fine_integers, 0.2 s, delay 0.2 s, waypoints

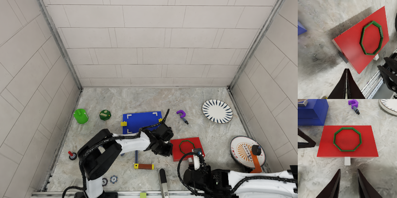R 149 -169 53, 70 7 -71, 11 -99 0, 36. L 218 -50 44, 5 -51 -86, -43 -79 44, 0. Camera -122 66 886, 65 -1 -76, -1 -100 1
14938,-16890,5300,-28666,-1543,-11847,3566,21797,-4958,4394,25639,-5626,2287,0

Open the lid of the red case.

16565,-15405,4647,-28181,-1739,-11867,3493,22241,-5479,3190,25631,-5415,2453,0
